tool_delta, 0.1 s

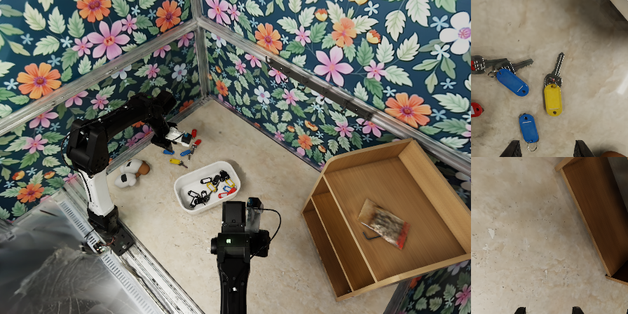R 80 796 242, 50 82 30, 86 -43 -27, 33. L -252 888 647, 19 98 -2, -33 5 -94, 35. Camera 1010, 0 83 56, 100 0 0

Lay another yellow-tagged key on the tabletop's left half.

R500500500500500500501 L571532493491503533499
